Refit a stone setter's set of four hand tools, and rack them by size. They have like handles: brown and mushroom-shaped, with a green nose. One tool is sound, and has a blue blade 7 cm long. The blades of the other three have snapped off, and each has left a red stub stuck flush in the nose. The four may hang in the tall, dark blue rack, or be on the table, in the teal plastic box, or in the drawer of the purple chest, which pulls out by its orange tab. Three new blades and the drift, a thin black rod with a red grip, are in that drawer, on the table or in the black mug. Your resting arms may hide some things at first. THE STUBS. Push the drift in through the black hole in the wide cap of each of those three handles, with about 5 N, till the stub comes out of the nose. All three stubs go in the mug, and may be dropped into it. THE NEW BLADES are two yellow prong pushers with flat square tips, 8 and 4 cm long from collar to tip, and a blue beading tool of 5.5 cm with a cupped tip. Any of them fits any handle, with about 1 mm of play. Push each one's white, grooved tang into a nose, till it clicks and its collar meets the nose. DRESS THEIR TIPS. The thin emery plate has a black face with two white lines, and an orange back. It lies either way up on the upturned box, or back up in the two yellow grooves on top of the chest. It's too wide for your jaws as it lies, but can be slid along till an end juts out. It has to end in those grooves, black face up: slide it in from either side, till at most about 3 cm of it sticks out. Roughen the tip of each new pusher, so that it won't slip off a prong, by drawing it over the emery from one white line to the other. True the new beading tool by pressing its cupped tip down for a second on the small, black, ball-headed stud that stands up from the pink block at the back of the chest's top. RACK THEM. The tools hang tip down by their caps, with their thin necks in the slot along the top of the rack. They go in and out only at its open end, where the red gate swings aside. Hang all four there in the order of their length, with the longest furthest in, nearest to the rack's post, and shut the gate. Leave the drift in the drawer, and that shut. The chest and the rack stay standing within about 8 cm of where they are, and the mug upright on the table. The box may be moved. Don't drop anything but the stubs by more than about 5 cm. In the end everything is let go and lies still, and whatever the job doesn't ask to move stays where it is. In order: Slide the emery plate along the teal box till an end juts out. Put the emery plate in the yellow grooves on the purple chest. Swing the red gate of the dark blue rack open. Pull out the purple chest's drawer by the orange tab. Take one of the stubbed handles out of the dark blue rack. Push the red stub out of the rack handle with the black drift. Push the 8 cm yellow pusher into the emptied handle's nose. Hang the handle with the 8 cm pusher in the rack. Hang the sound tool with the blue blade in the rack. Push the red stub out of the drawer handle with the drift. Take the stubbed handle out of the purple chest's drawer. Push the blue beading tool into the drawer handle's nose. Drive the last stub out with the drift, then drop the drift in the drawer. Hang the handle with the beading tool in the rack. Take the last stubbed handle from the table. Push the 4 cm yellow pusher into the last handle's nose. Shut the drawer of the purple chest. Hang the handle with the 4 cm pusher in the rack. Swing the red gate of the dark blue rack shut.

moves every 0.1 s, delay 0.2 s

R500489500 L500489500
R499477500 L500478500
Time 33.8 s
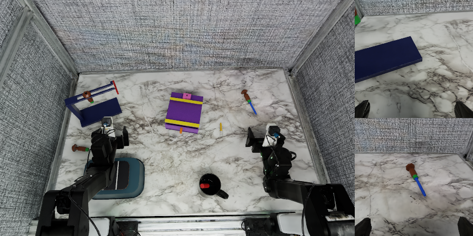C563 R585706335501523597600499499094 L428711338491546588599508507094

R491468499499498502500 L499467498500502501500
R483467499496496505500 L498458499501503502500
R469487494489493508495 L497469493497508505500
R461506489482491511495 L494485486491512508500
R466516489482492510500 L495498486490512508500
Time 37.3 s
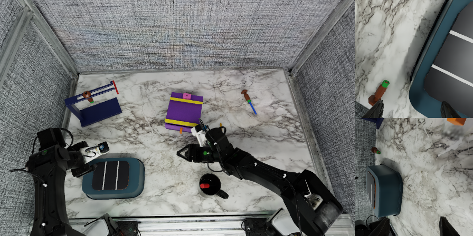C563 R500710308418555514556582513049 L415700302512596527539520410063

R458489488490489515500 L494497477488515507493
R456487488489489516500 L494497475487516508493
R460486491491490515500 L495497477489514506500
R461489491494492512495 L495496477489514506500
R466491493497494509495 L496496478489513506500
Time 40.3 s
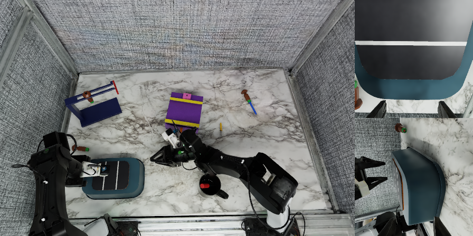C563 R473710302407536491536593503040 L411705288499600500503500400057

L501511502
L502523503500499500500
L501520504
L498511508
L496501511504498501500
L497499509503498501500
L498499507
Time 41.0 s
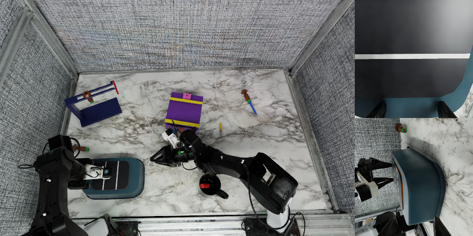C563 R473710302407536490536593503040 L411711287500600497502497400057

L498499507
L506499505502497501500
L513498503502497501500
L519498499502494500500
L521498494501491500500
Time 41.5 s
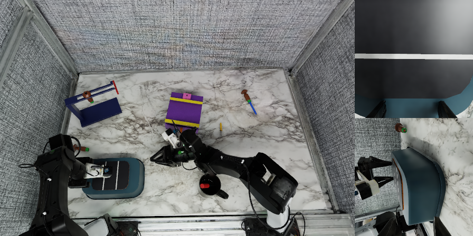C563 R473710302407536490536593503040 L413711288499600498503498400057

L522499491501489500500
L523500490500488499500
L523501489499487499500
L524502488498486498500
L524502488498486498500
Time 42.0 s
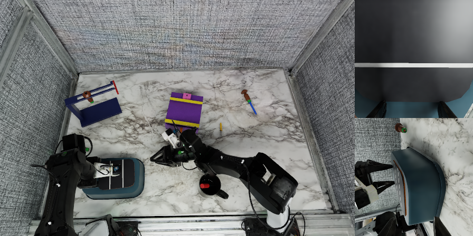C563 R473710302407536490536593503040 L421710288498600501512501401057

L524502488498486498500
L523501490498486498500
L520501491498487498500
L516501492499488499500
L510501493499491499500
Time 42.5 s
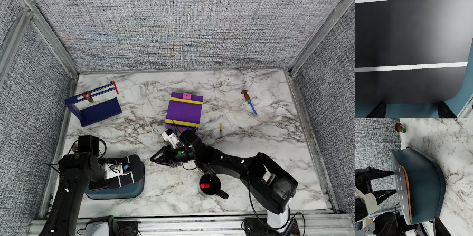C563 R473711302407536490536593503040 L430711286498600500524501403057

L509501494499493499500
L508501494499494499500
L510501494499494499500
L510501495499494499500
L510501495499494499500
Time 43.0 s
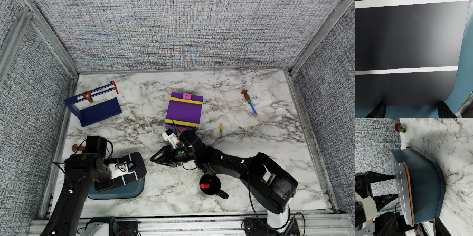C563 R473711302407536490536593503040 L433711285499600500531500405057

L507501495500495499500
L504501496500497500500
L502501496
L501501496
L500501497
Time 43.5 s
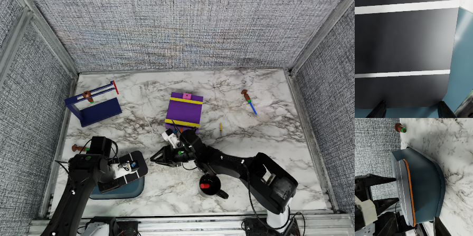C563 R473711302407536490536593503040 L436711285499600500535500406057

L500501497
L500501497
L500501497
L500501498
hold
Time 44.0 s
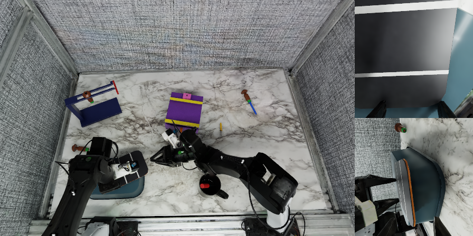C563 R473711302407536490536593503040 L436711284499600500536501407057

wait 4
R491500502500495501500 L500492499
R482501503500491501500 L500484499
R483500503500492501500 L494471498500499500500
R491499500500495500500 L489458500
R499500496500497500500 L485453501504499500500
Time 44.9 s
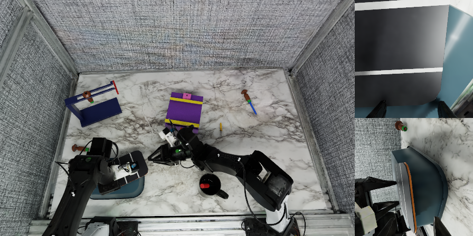C563 R469711304408535486535594505040 L436709283499600497536498407057

R500499497 L485453506509500501500
R499498498 L487454511512500501500
R499498499 L489457515514500502500
R499498499 L489455520516499502500
R499498499 L488454522518498503500
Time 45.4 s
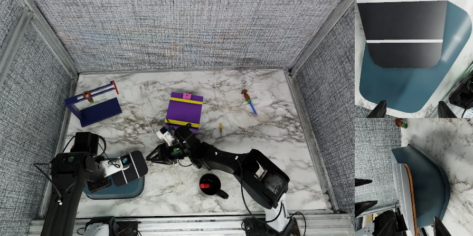C563 R469711303408536484535593505040 L431693286499600507540507409057

R499498500 L488455522518498503500
R499498500 L487454523519498503500
R499498500 L487455524519498503500
L488456524518497503500
L491466519515498503500
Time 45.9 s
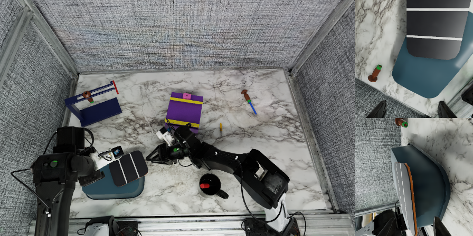C563 R469711303408535483535593505040 L428678292496597525544524413057

L492469518514499503500
L491472517513498503500
L491470519514498503500
L491471519513498503500
L491474518512498503500
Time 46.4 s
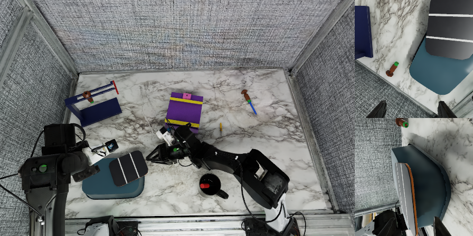C563 R469711303408535483535594505040 L426670295494594535545533417057

L491476517512498502500
L492477516511498502500
L492476516511498502500
L493475517512499502500
L493478516511499502500
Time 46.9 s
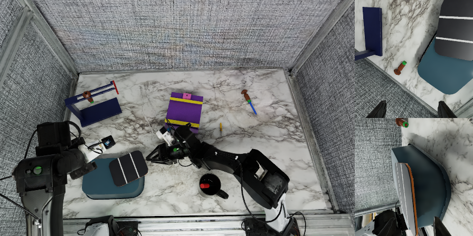C563 R469711303408535483535594505040 L425666297493592539546538420057

L494481514510499502500
L495482513509500502500
L495483513509500502500
L495483513509500502500
L495484513509500502500
L496486511507500502500
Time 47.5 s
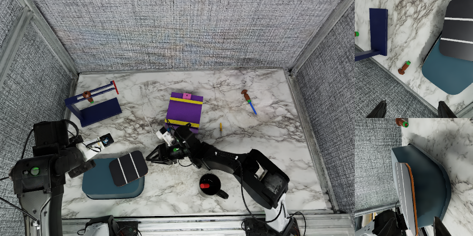C563 R469711303408535483535594505040 L424664298492590542546541421057

L498491507505500501500
L499496504
hold
hold
hold
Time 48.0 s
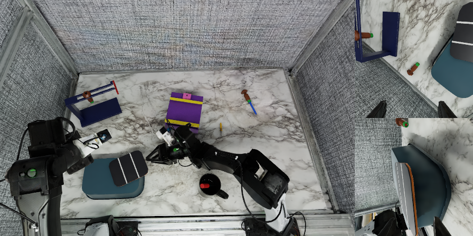C563 R469711303408535483535594505040 L423661301491587548546547424057

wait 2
R493502500
R488504499
R485506499
R490511500
R493515502498503497494
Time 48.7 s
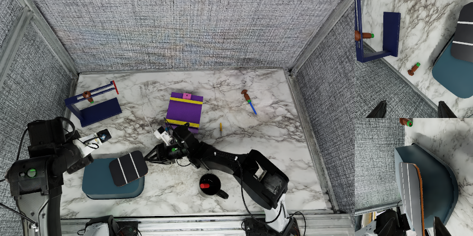C563 R466709302408534482533594508040 L423661301491587548546547424057

R493514503498503498494
R491513503498503498500
R491513503498502498500
R491513503499502499500
R492512503499503499500
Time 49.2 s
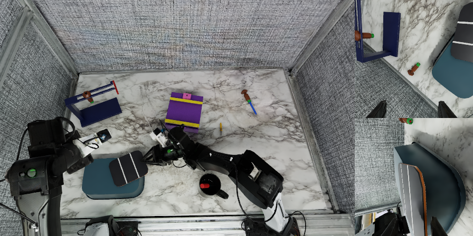C563 R463711301408534482534594507035 L423661301491587548546547424057

R496512503499503498500
R498510504499503499500
R499508505
R499508505
R499509505
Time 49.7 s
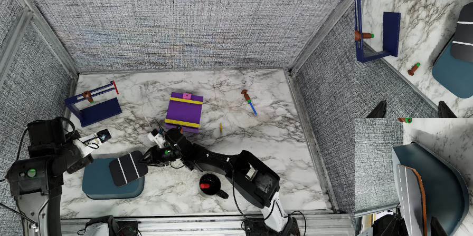C563 R461712301408535482534594506035 L423661301491587548546547424057

R500508504
R500504503
R500501502
hold
hold
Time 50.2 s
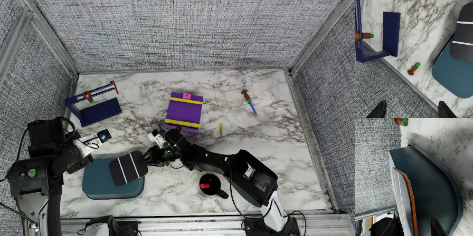C563 R461714302408535483535594505035 L423661301491587548546547424057

hold
hold
hold
R501501500500500499466
R501501500500500499466
R501501500500500499487
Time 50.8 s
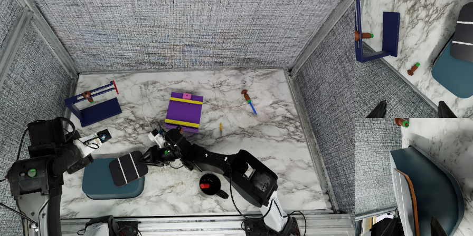C563 R461713302408535484535594505014 L423661301491587548546547424057

R506513497496501494494
R506516497496501493494
R506516497496501493494
R506515497496501494494
R506514497496501494494
R506514497496501494494
R506514498496501494494
R505515498497501495494
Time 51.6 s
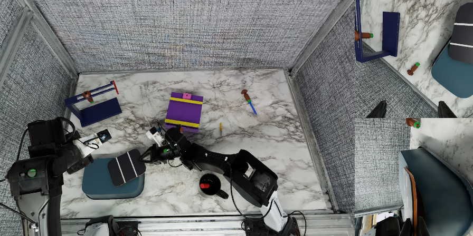C563 R459709302406531483530595509007 L423661301491587548546546424057

R505514498497501495494
R504514497497501495494
R504514498497501495494
R504514498497501496494
R504514498497501496494
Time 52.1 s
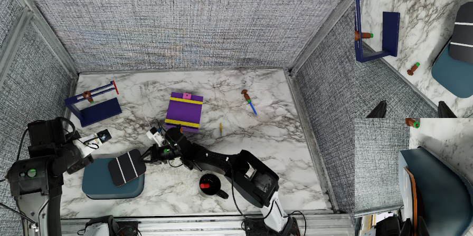C563 R460709302407531483530595509007 L423661301491587548546546424057

R504514498497501496494
R503514498497501496494
R503514499497501496494
R502505498497500496494 L500501515504496498486
R501495498497501496494 L500503530507493495486
R501490498497500496494 L499503538510491494492
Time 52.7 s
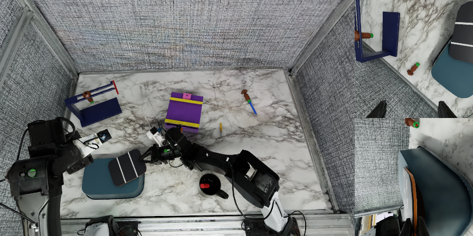C563 R460709302407532483531595509007 L423661301491587548546546424051

R499483498497500497494 L498502547512489492500
R497476499 L499500552515488491500
R496474499 L500498549515488491500
R494467499 L501498552516488490500
R492459499502499504495 L501497554517487489500
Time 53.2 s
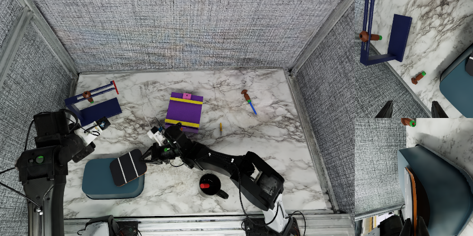C563 R461706302409537483537593504006 L422665314491583555559549435043

R491458500503499505495 L501496548516489491500
R497453504505500507495 L502496550517488489484
R503448508506501510495 L503495552518488488484
R503449510506501511495 L502495544516490490491
R513456514507502513496 L503496541515491490500
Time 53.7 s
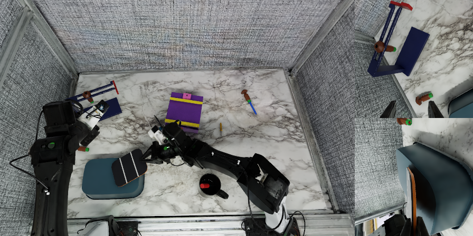C563 R463702301411542483543590500005 L421667329491575565572550452028

R522464521508504514497 L504494539515491490500
R531467526508506515497 L505494541516491489500
R520467524509505514497 L504495533513493491500
R519467525510505514497 L503495532513493490500
R521468526511506514497 L504494533514492490500
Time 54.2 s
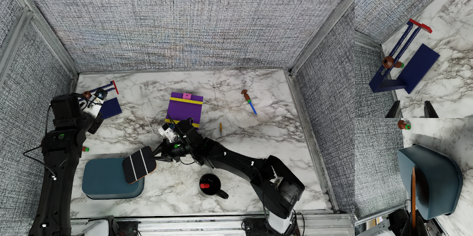C563 R474701304410541487541591496004 L422669340492568573581547465027

R530469530511507515497 L505495537515492488500
R521467527511506514497 L505496530512494491500
R521467527511506514497 L504495529512494490486
R522466526512505514497 L505493529514493489486
R527463526514505515497 L507495532515493488493
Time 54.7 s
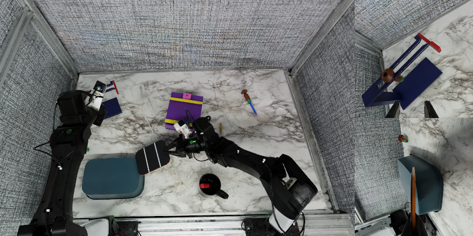C563 R487703311408539495539592491004 L422670348493561579588541477021

R513445525518502519497 L506497526512495491500
R513437528521502521497 L506495526512495490500
R519441532520503520497 L505493527514494489500
R528444535520504520497 L507494529515494487500
R519446532519504518497 L506496524512495490500
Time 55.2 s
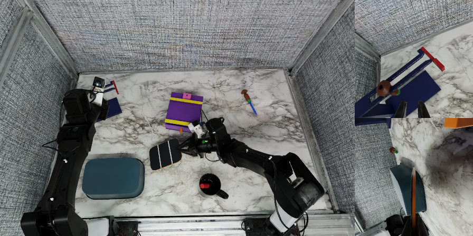C563 R499709314408539501539591486004 L424672355494553585593533486014

R522451532518505516497 L506494523512495489500
R523453528518503516497 L507492523514495488500
R526450528521502517497 L508494524515495487500
R515442526524499518497 L507496520512496490500
R513440525526497518497 L506494520512496489493
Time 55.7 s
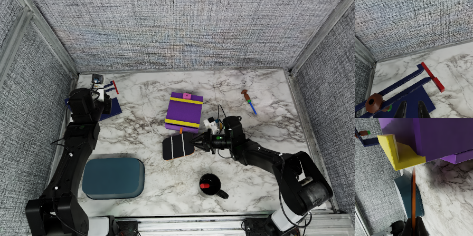C563 R514712323409538514535591476004 L425674362495544589598521494014

R517440529528499517497 L506491521513495488493
R527442535529501516497 L507493522515495486500
R520443533529501514497 L507496517512496489500
R522444538531503513497 L506500515511497491495
R527444542533504512497 L504501514511497492495
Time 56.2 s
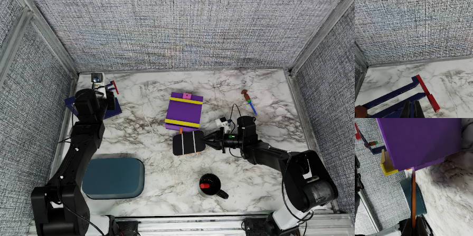C563 R525712325407532516527592471004 L427676367497537593600509500005

R522444541534503511497 L504499512509497494500
R529445546535506509497 L504503512508497494500
R521444545536507507497 L504497510508498495500
R517444543536507506497 L502496509507498496500
R511443542537506505497 L501496507506498498500
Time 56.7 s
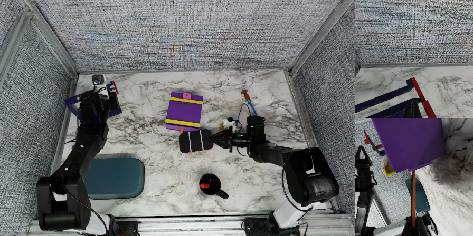C563 R532712327405526516520592467004 L429679369498531595600502501000

R523444548538508505497 L501495506505498498500
R522444547538508505497 L501496505504498499500
R520443546538508504497 L501498505504498499500
R513443544538507502497 L501498504503498499500
R523444547539508503497 L500499503
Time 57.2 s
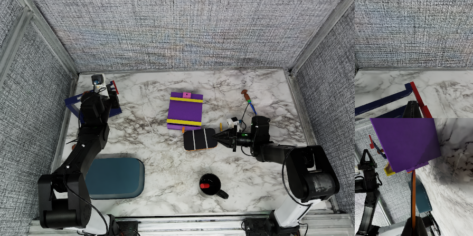C563 R536713329405524519517592465004 L429678370498528596600500502000

R523444547539508503497 L499498501
R521444546539508502497
R515443543538507501497
R524445547538509501497
R523444547538508501497
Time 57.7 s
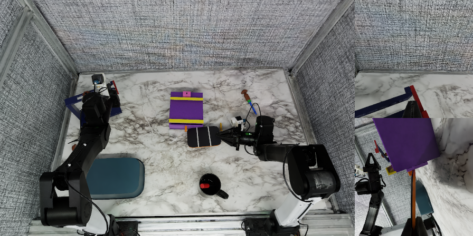C563 R539713330405522521514593466004 L429678371496526596600499504000

R522444546538508501497
R516444543538507500497
R513444542538506499497
R525445547538508499497
R524445547538508499497
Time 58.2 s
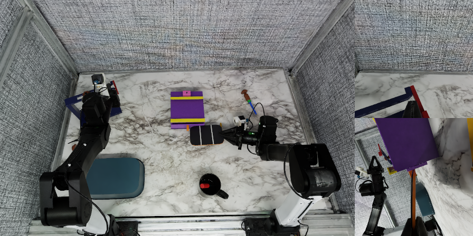C563 R542713332405521523512593465004 L429678371496526596600499504000

R521446545538507499497
R524447546538508499497
R521447544538507498497
R527447546538509498497
R523446543538508497497
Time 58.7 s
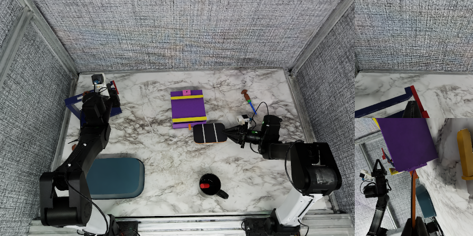C563 R546713335405519526509593465004 L429678371496526596600499504000

R525447544538508497497
R525447543538508497497
R521448541538507497497
R516451540537506496497
R510454538537506495497
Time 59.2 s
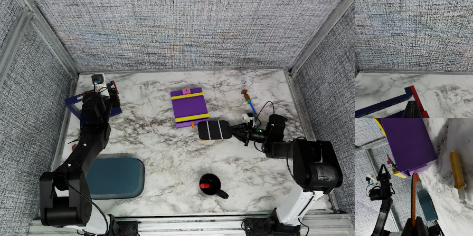C563 R552713338407517531506594466004 L429678371496526596600499504000

R507456538536506495497
R506458538536506495497
R505459539535506495497
R503461539534507495497
R502462538533507495497
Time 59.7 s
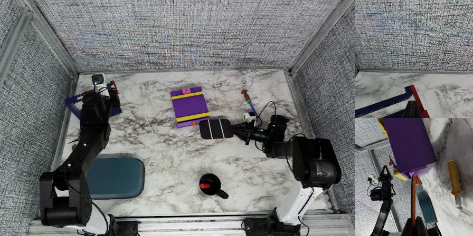C563 R553714340407515532505595469004 L429678371496527596600499504000

R502461537532507495497
R504460536531508495497
R504459535530508495497
R504459535530508495497
R503459534530507495497
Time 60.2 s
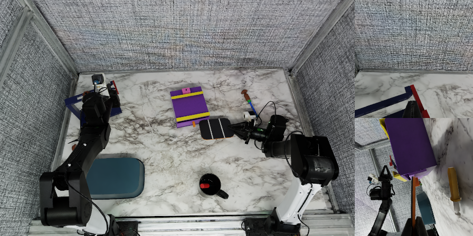C563 R553715341407514533505596472004 L429678371496527596600499504000

R504459534530507495497
R504459533530507495497
R503460530529507496497
R503460529529506496497
R503460529529506496497
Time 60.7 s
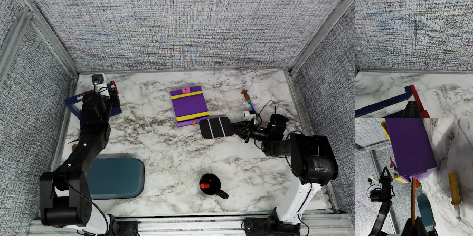C563 R553715342407514534505596472004 L429678371496527596600499504000

R503459529529506495497
R503459528530506495497
R503459528530505495497
R503459528530505495497
R503459528529505495497
R503460525529505496497
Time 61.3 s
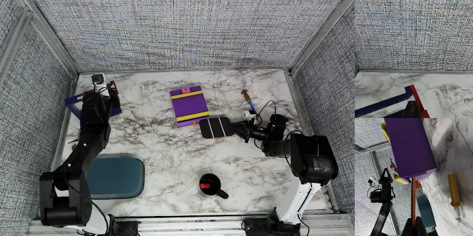C563 R553715343407515535505596472004 L429678371496527596600499504000

R501462520528503496497
R500464516526502497497
R499465512525500497497
R499466510524500498497
R499467508523499498497
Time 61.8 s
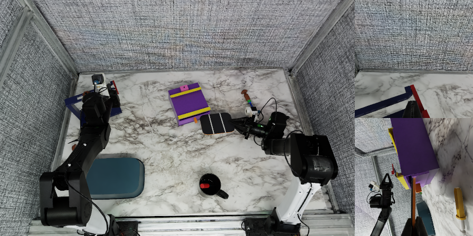C563 R554713348410515540506597476004 L429678371496527596600499504000

R498468506522498498497
R497473502519497499497
R494478492515493500497
R493478490514492500497
R493479490514492500497
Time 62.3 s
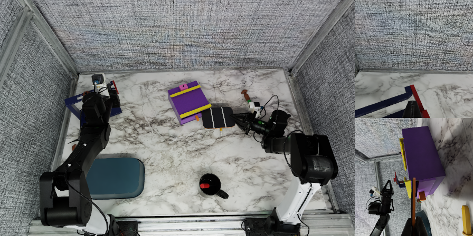C563 R556711352413515548507598483004 L429678371496527596600499504000

R493479490514492500497
R493479490514492500497
R494479491514492500497
R494479492513492500497
R495480493513492500497
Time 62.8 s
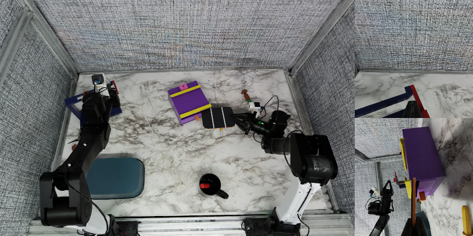C563 R555711352413514548507599484004 L429678371496527596600499504000

R496481493511493500497
R497484495510495500497
R500487498508497500497
R502490501506500500497
R503493504504502500497
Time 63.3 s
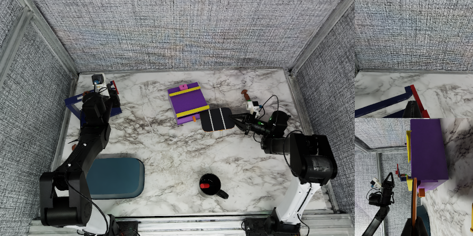C563 R553707349409509541507599493004 L429678371496527596600499504000

R505517508491506500497
R505539508479508502497
R505544507476507502497
R505542506477507502497
R500500500500500500497
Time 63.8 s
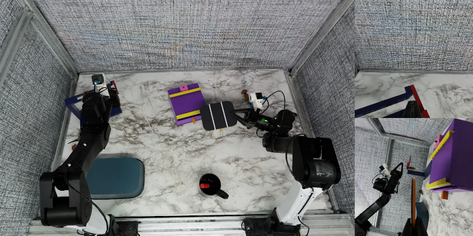C563 R553696349408502538508598515004 L429678371496527596600499504000

R500500500500500500497
R500495500
hold
hold
R499501500497499500497
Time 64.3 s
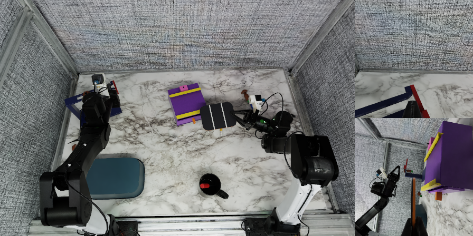C563 R553698350408502540509599514004 L429678371496527596600499504000

R499501500496499500497
R508493500497499500497 L501511498
R516484501 L501521496501500501500
R521482515497501500497 L501526497
R522481528497503500497 L501525499
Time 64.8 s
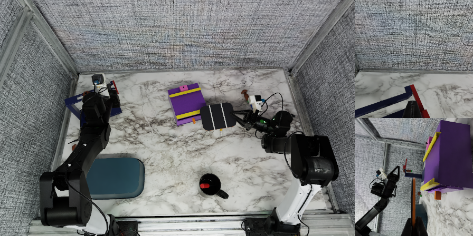C563 R554699350409504540508599510004 L429680370496527596600499504000

R515486528497502500497 L501516503
R511498530493503501497 L503507503
R511510534490503501497 L506503504
R512516537488504501497 L507503503
R513518536488505501497 L508505504
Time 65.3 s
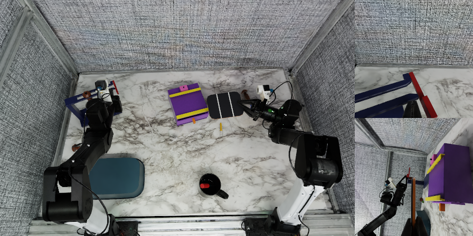C563 R560692361410504543508599509004 L430685370497526596600499503000

R513517533489506501497 L508506504
R509514523491504501497 L515506509
R506512513493503501497 L522504514
R504509505495502500497 L525502523
R503506503497501500497 L522499527
